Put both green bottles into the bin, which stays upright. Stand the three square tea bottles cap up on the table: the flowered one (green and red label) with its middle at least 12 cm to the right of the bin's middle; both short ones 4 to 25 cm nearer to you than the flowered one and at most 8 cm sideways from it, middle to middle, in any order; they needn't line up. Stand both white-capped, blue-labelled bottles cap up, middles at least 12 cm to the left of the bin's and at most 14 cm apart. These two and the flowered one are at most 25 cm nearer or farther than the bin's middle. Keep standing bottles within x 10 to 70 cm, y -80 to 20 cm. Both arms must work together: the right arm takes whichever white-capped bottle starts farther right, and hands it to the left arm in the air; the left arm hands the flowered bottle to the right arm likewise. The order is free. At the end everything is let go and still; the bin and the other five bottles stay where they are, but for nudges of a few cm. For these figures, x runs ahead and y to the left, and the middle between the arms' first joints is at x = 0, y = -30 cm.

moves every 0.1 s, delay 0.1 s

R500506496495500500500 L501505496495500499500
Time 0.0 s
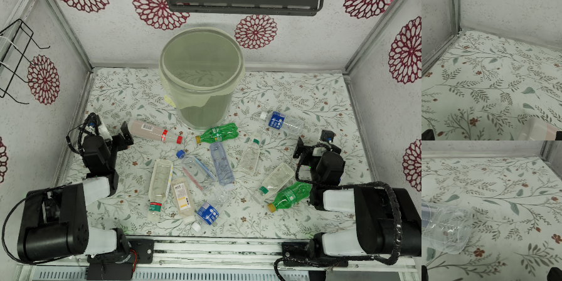C564 R596698351516534592599494485094 L415689357483533593597487522094

R500512492489500500500 L501510492489500498500
R500497493492500500500 L502496491489500498500
R500477497497500500500 L502477494493500499500
R497462499502499499500 L506470493493501500500
R493459499503499499500 L510476490490502500500
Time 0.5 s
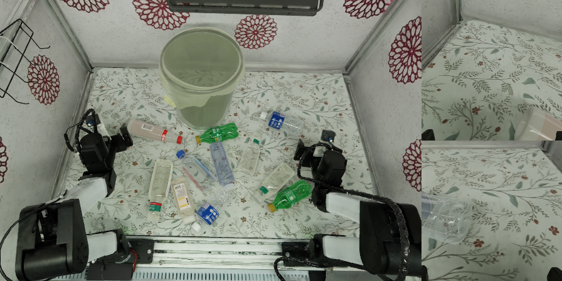C564 R596695349516539591599493485094 L416687355484541590597488523094

R487464493503497498500 L517489484484504499500
R481468490503496497500 L520498480481505499500
R485479491502497497500 L515503483484504499500
R482480490503497496500 L514506483485503500500
R477481488505496496500 L515508483485503500500
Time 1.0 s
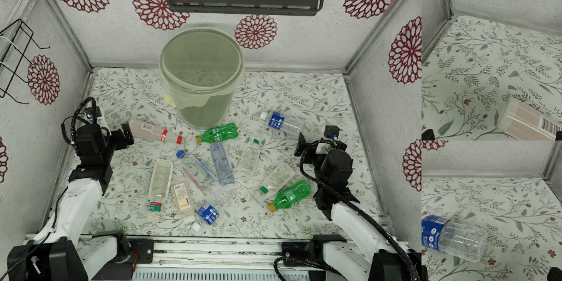C564 R591681346512531594599493489094 L421679351489550586598489519094

R471476485508494495500 L518504483486504500500
R470477481509493495500 L518500484488504501500
R470484479508493495500 L517499484488503501500
R469488479507492495500 L518501483487503500500
R479492485505495496500 L512501487490501500500
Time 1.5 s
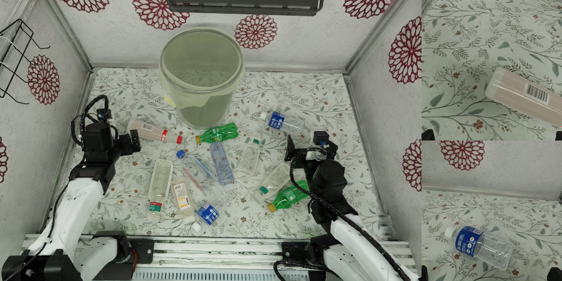C564 R576671340500519598599490502094 L429682345494566575599493514094

R479492484506495496488 L512502486490501500500
R476491482506495496488 L513502485490501500500
R468489478508492496494 L517501485490502500500
R478488484508495497500 L513499488492501500500
R480488484508495497500 L513501487491501500500
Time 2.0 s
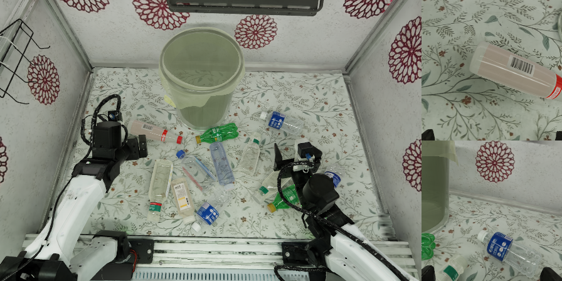C564 R562668333486512598598485515083 L436683340498575566599495509094

R478486482508494498500 L514502486490501500500
R470482477510491498500 L518503485489502500500
R478484482509493499500 L514503488490501500500
R479486481509494499500 L513505487489501501500
R478485479508493499500 L514505486489501501500
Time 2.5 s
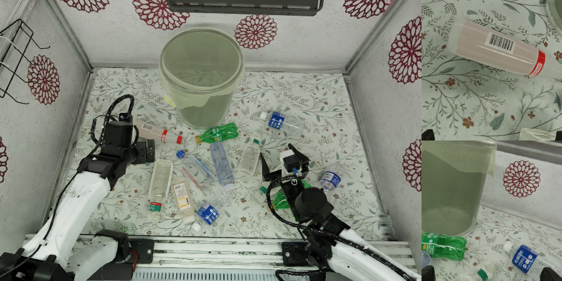C564 R550665326473505596594480528083 L442685336501582557600496505094

R471483474509490499500 L517505484488502501500
R480483480508493500500 L513503486490501501500
R481484480508494499500 L512504486489500501500
R479485477508493498500 L513504485489501501500
R474484472508490498500 L516505484488502501500
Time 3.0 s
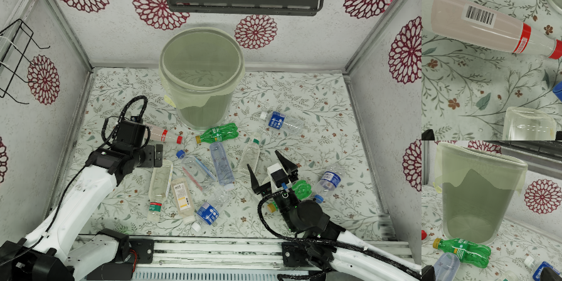C564 R538661317458499591588474540083 L449687331503589546600497500094

R481486479507493499500 L512504486490501500500
R483484479507493500500 L513504487490501500500
R482483477507492500500 L514503487490502500500
R479483474506491500500 L516503488490503500500
R482483477506492500500 L514502489491502500500
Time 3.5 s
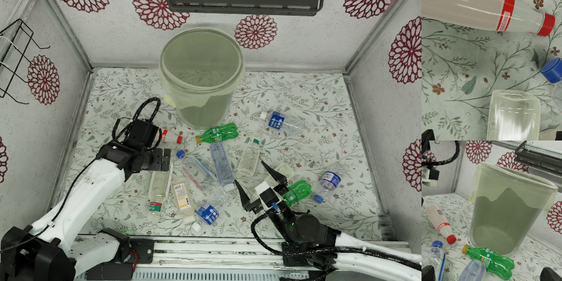C564 R528658306444495582579468552083 L455689327504594535600498496094

R489484486505496501500 L508501490492501500500
R493482488504497503500 L507501492494500500500
R494480489503497504500 L506500493495500500500
R494480488503496504500 L507500494495501500500
R495481490503497504500 L507500495496501500500
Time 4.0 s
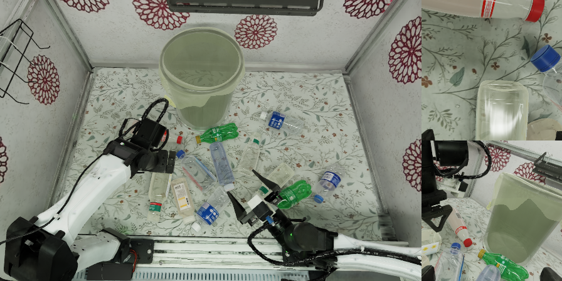C564 R523657300436494577573464558083 L458690326504595529600498493094

R495485491502497503500 L506500496496500500500
R496484492502498504500 L505500496496500500500
R496483492502498504500 L505499496496500500500
R496483492502498504500 L505499496497501500500
R497484494502499504500 L504499496
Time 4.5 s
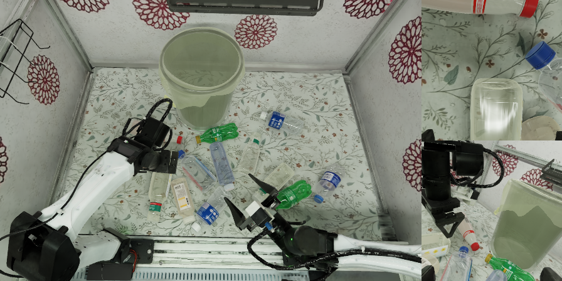C564 R521656296432493573570462561083 L460690325504596527600498492094

R499485497501500504500 L503499496
R500486499501500504500 L502499496
R501486499501500504500 L502499496
R500488499501500504500 L501499497
R500488499501500504500
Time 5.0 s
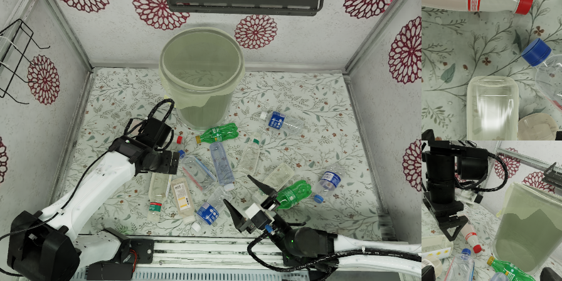C564 R520655295431492572569462562083 L461690324505597525600498491094

R500489500501500503500
R500491500
R500495500
hold
hold
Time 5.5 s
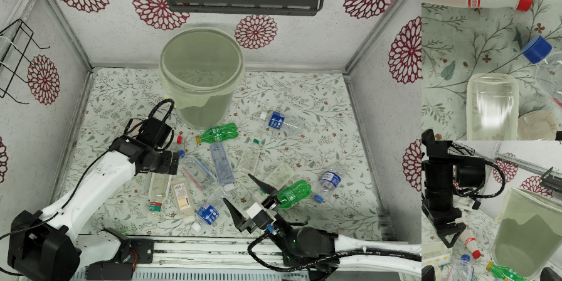C564 R520652295432489572570464561083 L461690324504597524600498492094

hold
L504509509503500498493
L507517518506500497493
L506532518505500498500
L502543513
L498545507500500501500
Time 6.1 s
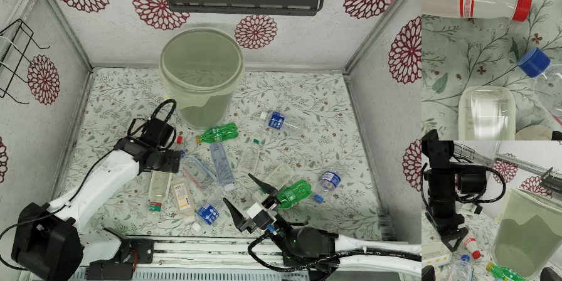C564 R520652295432489572570464561083 L463695327506596526600497491088

L497540504500500501500
L497530503500501501500
L496524501
L496515501
L496510500
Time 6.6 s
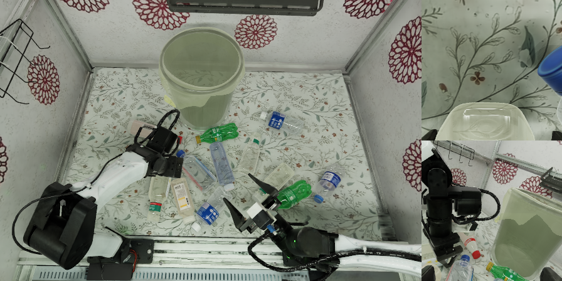C564 R520652295432489572570464561083 L463708327504597523600498491088

L496506501
L495505499
L495506498499500501460
L494506497499500501460
L495505498499500501474
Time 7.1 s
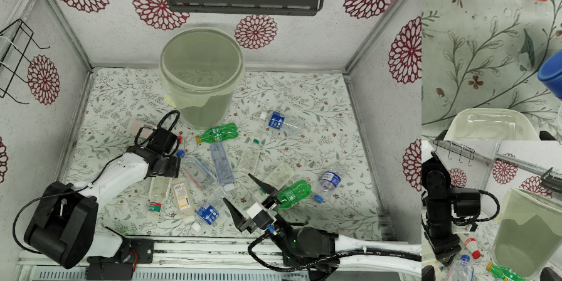C564 R520652295432489572570464561083 L463709328505597525600497491064

L495505498499500501483
L495504498499500502483
L495504498499500502483
L494505494497501503490
L493506490496501503490
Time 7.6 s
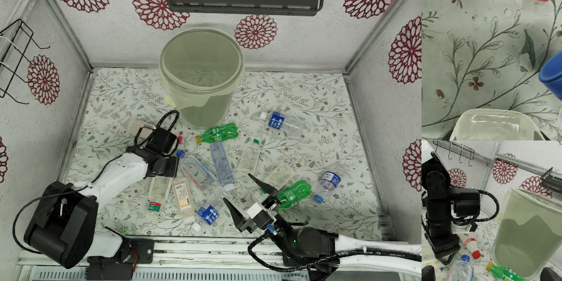C564 R520652295432489572570464561083 L463709328506597525599496490060

L489499489494501504490
L485493488493501504490
L482480491492498502490
L481468493492496500490
L493457498493492494490
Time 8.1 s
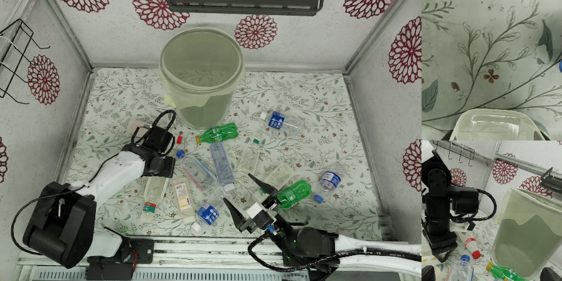C564 R520652295432489572570464561083 L458708326503598519600499491060

L506451503494489490490
L520453502492485486490
L528458499489482484490
L534466496486480483490
L539472494484480483490
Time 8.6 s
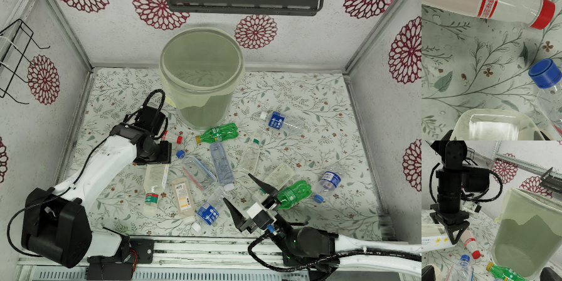C564 R520652295432489572570464561083 L461693331512598515599487506060

L541474493483479482490
L545473493483480482490
L546472493483479482490
L547472494483480482490
L547472493482480482490
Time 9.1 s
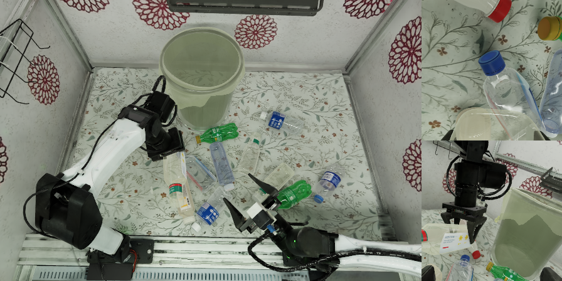C564 R520652295432489572570464561083 L474685332528596504591472532060

L544473494483481483490
L535477493486485487490
L531479493487488489490
L528480494489490490490
L526481496490491491490
